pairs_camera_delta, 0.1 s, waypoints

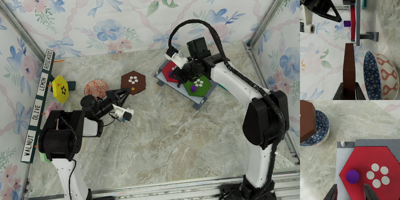R 110 -120 867, -48 3 87, 62 -70 37, 37. L -101 -38 867, 76 -56 32, -1 49 87, 15. Camera 853, -2 -47 -88

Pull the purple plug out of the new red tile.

R: position x=-8 y=-2 z=+20 rotation rx=-0.1 ry=+0.3 rz=-0.1 grip=+1 | L: position x=-1 y=+10 z=+17 rotation rx=-1.6 ry=-0.1 rz=+0.0 grip=-15
